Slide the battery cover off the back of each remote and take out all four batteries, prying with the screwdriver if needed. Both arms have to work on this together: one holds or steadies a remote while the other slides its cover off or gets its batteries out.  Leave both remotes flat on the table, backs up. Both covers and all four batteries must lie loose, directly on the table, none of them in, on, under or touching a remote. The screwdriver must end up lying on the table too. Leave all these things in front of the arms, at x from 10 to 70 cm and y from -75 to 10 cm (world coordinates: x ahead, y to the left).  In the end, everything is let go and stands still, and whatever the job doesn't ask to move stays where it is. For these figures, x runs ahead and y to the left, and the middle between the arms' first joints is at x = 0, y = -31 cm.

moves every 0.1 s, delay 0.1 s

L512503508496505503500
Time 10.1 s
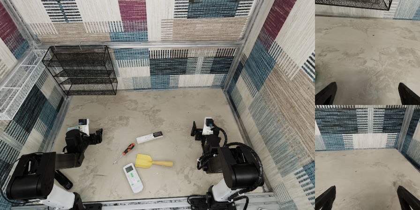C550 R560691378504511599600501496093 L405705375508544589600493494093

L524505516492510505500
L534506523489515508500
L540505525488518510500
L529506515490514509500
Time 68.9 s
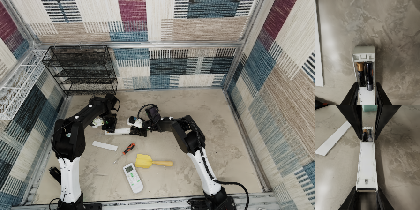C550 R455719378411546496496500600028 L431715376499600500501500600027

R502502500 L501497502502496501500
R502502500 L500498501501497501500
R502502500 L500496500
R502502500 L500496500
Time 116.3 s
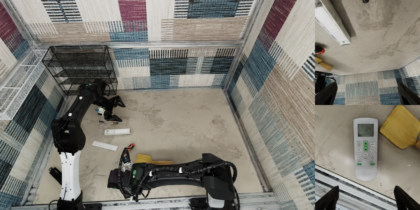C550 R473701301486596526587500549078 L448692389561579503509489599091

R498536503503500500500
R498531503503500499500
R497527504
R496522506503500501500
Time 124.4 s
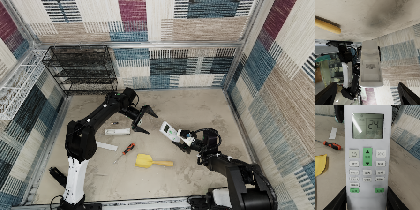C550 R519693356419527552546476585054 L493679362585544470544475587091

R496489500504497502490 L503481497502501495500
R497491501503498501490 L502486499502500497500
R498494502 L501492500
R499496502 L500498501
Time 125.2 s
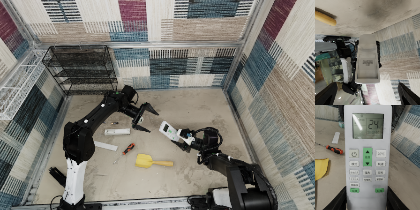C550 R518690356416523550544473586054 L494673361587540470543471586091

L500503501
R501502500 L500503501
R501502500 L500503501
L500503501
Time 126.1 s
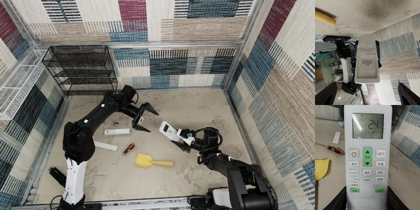C550 R518690356416524549544474586054 L494673361587540471542471586091

L522504487497501498500
L522505485495501498500
L519500487496500497500
L514494492498500496500
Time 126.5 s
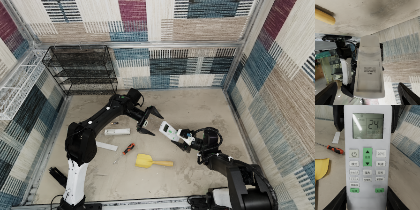C550 R518690356416524549544474586054 L500677357586539467544475586091

L511492494499499496500
L509492494500500496500
L507494493
L507495493
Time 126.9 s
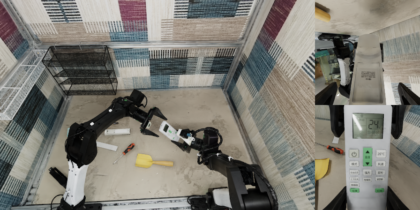C550 R518690356416524549544474586054 L504677356587538468543475587091

L506496493
L506496492
L505496493
L502495494
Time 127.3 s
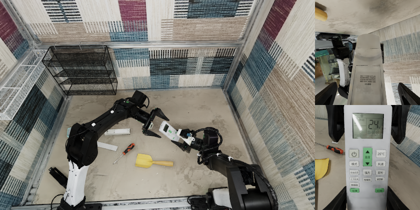C550 R518690356417524550544474586054 L507678356587537467543475587091

L500494496
L498494496
L498494496
L498494496
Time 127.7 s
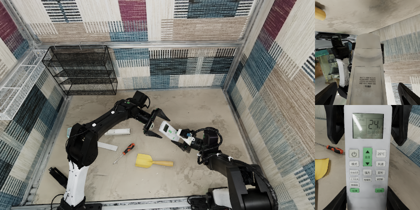C550 R518690356417524550544474586054 L508678355587537467543475587091

L498495497
L499497498
hold
hold
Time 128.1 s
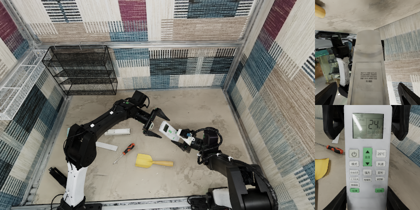C550 R518690356417524550544474586054 L507676355588536468543473586091

hold
hold
hold
L500501500499500500460
L500501500499500500460
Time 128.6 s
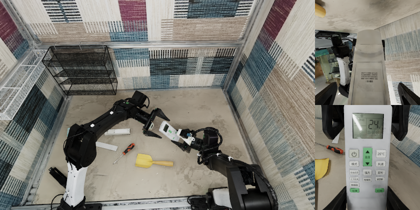C550 R518690356417524550544474586054 L507676354588536467543474586091

L500501500499500501460
L500502499499500501460
L500502499499500501460
L499502499499500501460
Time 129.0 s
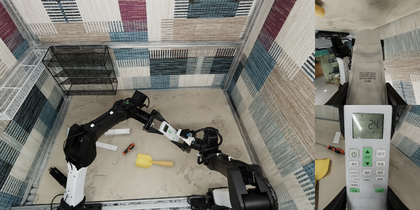C550 R518690356416524549543474586054 L508676354588535468543473586054

hold
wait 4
R500500501500501500534
R500500501500501500534
R500500501500500500529
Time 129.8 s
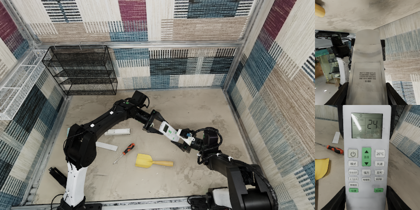C550 R518690356417524550544473586072 L507676354587536467543474587054

R499502498 L501500502
R499502498 L502500503
R498502497 L502499503
R498502497 L502499502
R507497491 L502499503
R517492485 L502499503
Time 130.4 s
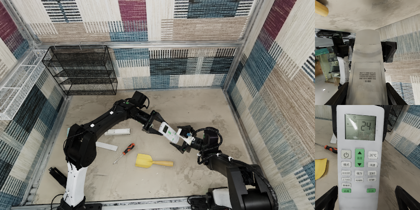C550 R518689356417523551545473585087 L507676354587536467543476587054

R526486479497500501490 L498506506505501498490
R529486473494499502490 L495512509508502498490
R517497476492497502494 L495512509507501498490
R506506483483499504500 L499517508512503497490
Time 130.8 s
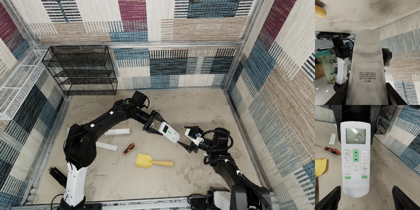C550 R528682353419521555549470582078 L507677354587536467544471585054

R497513488476501506500 L501521508517505496490
R497512493472505508500 L503526509522506495490
R497509495471507508500 L504531508524507496490
R499510497469510508500 L504531508526507496490
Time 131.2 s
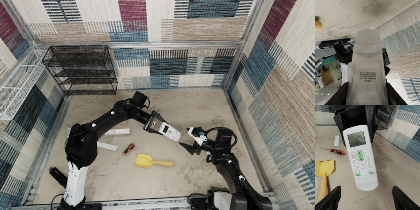C550 R529682351419526553551486585078 L508679356588536468546455577054

R500511498468511508500 L504530509527507495490
R501512497468513508500 L505529507528508495490
R501512497468513507500 L506528506529509495490
R501512496469513507500 L506528506529509495490
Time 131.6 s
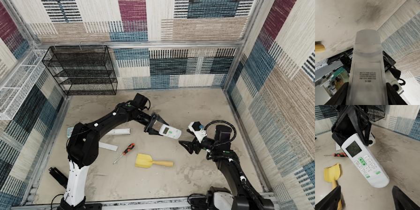C550 R529683352422534553559512580078 L509685358588539472548436560054

R502511497469514507500 L505527506529510495490
R502512496470514506500 L505527507529510495490
R502512495469515506500 L505526507529510495490
R503512495470515505500 L504525507529510495490
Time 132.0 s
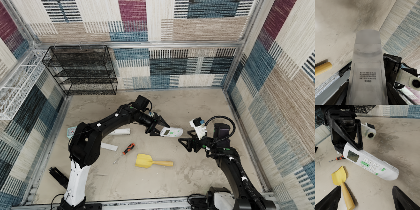C550 R529684352426543553567535566078 L510689360587542474549421536054

R503513495471515505500 L504524506528509496490
R503513495477512503500 L503520505522507497490
R502514495477512503500 L503520505522507497490
R503513496476512503500 L503519506523508497490
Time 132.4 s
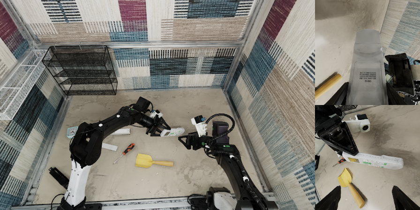C550 R530685351431551551572550547078 L511693361587544476547413513054

R502510497480510502500 L503518506520507498490
R503510497479511502500 L503518506522508498490
R503512495477513502500 L503519506524508497490
R502511495481510502500 L503516506520507498490
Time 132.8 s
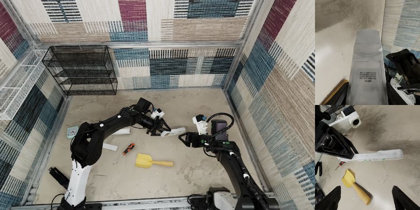C550 R531686352435558549575559529078 L512695362586545478545411494054

R501510495487507501500 L502514505514504499490
R501509495492503500500 L501511504509502500490
R500507495494501499500 L501510504506501500490
R500507496496500499500 L501510503505501500490
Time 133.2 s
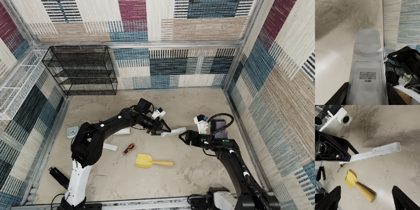C550 R531687352437562547575563517078 L512696363586546479543412482054

R500506496496500499500 L501510503504501500490
R499505497 L501510502
R499503498 L500508501
L500504500
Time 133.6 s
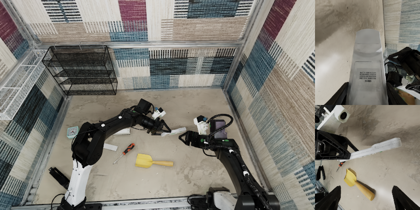C550 R531688351438564546576563515078 L512698364586547480543412479054

hold
hold
hold
hold
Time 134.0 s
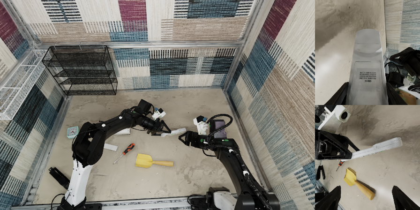C550 R531688350438564545576563514077 L512699364586547480543413478054

hold
R501501501494505500500 L501501501507503499490
R503503501487510501500 L501504502515506498490
R504505502482515502500 L502506503521509497490
R506507501479518502500 L502508504525510496490
R507510500477519501500 L502509505526511496490
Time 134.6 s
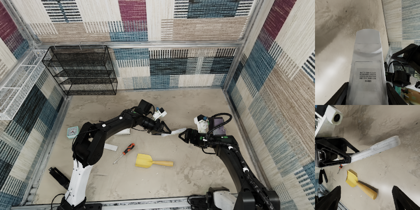C550 R532688352441568543576565502077 L513699364586548482540415464054

R507510500477520501500 L501510505527511497490
R508511500477521500500 L502509505528511497490
R508511499477522500500 L502510505528512497490
R508511500477522499500 L502509505528512497490
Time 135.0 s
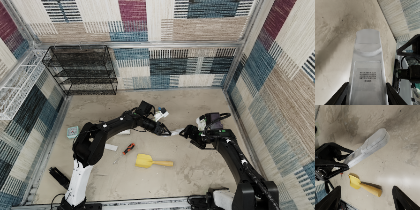C550 R533690353448577538574562474077 L514702365585550484533426441054

R508511500478523499500 L503508506528512497490
R509511500478523498500 L502509506528512497490
R509512499478524497500 L503510506528512497490
R509511500479524496500 L503511506528513498490
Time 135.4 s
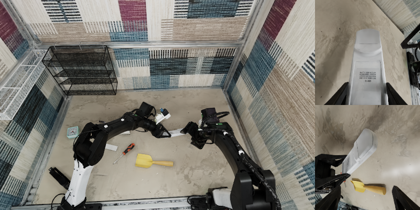C550 R534692355457585531567553448077 L514703366584552487523444420054

R509512500479524496500 L504511506528513498490
R510512500480525495500 L503510506528513498490
R510513500480525494500 L503509506528512498490
R509513500481525493500 L503509506528512498490
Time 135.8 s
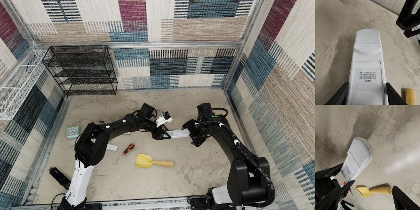C550 R536695357466591524555540426077 L516706367584554490511466407054

R509514501481526492500 L504510507528512498490
R510515502482526491500 L504517507525511499490
R510516502483527490500 L503524506522510499490
R510513498487520492500 L501521505515506500490
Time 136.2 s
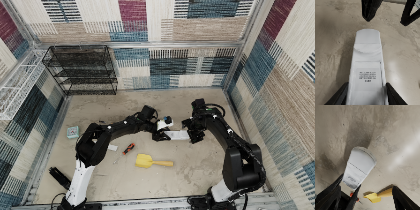C550 R536697360475595516541526412077 L517708368583555493500488401054

R509513499487520491500 L500520504510503500490
R510513500488520490500 L501515505506501499490
R508512500489517491500 L502510505504501498490
R508514498489517491500 L502510504503500499490
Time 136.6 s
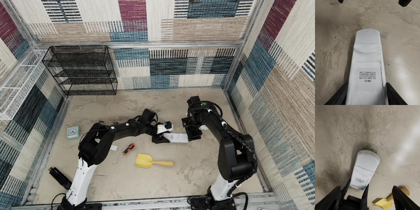C550 R537700364485598510522513403077 L517716368582556494494499400054

R509513496490516491500 L501508502
R509512497491516490500 L501506502
R509511495491513491500 L501506502
R509510495492512491500 L500506502
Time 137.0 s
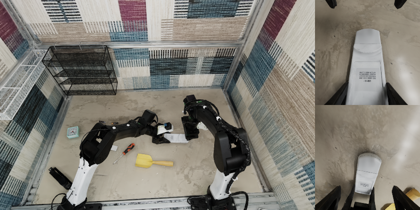C550 R537703366492599506510507401077 L517718369583556495494501400054

R509510495492512491500 L499506501
R509511495492512490500 L499505500
R508511494492511491500 L499505500
R509509491493508493500 L499506500
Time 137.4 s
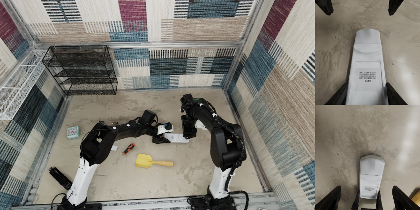C550 R537705369497600504500504400077 L517718369583555495493502400054

R509506489494505494500 L499506500
R509504489495503495500 L499505500
R508504489495502495500 L498505499
R508504489495502496500 L498505499
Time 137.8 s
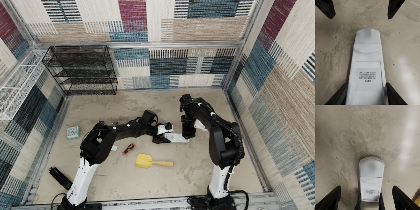C550 R538706369500600502495502400077 L517718369583555496493503400054

R506504490496501497500 L498505499
R505504493496500498500 L498505498
R503504495497500498500 L498505499
R502503496 L498505498
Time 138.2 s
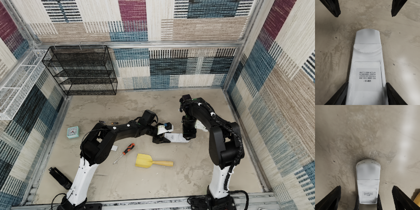C550 R539706367502600500494500400077 L517718369583555496493503400054

R501502498 L498505498
L498505498
L498504499
L498504499
R497509500501500501492 L498504498
R496515501501499501492 L498504499
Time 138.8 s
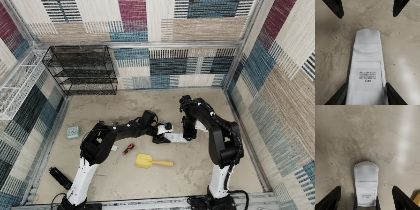C550 R540707366503600498494498400076 L517718369584555496493503400054

R495516502502499501495 L498504499
R494514505503499501500 L498504499
R494513507503499501500 L498504499
R495512507503500501500 L498504499
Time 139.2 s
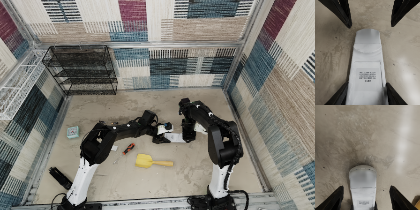C550 R539711365504600497495498400070 L517718369584555496494503400054

R495512506 L498504498
R496509505 L498504499
R496509505 L498504499
R497509505 L498504499
